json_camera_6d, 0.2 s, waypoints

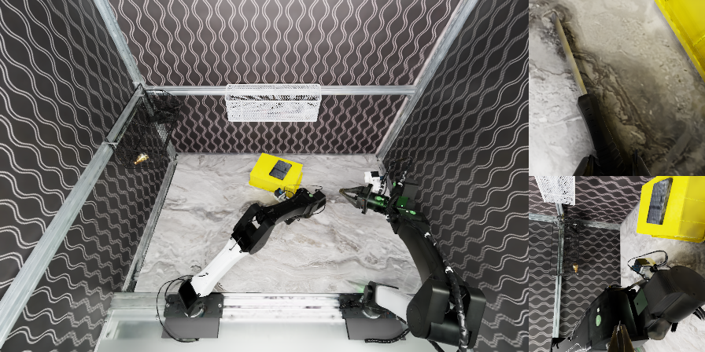R 279 56 778, -79 -28 55, 30 61 74, 0. L 86 167 1004, -38 18 91, 74 -52 42, 28. Camera 902, 0 -62 -78
{"right": {"position": [0.279, 0.056, 0.778], "rotation": [0.537, -0.744, 0.397, 0.298, 0.608, 0.735], "gripper": 0.000}, "left": {"position": [0.086, 0.167, 1.004], "rotation": [-0.548, -0.834, -0.066, 0.743, -0.521, 0.420], "gripper": 0.028}}

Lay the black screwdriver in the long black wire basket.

{"right": {"position": [0.279, 0.055, 0.778], "rotation": [0.538, -0.743, 0.398, 0.297, 0.610, 0.735], "gripper": 0.000}, "left": {"position": [0.086, 0.167, 1.004], "rotation": [-0.547, -0.834, -0.065, 0.743, -0.520, 0.421], "gripper": 0.000}}
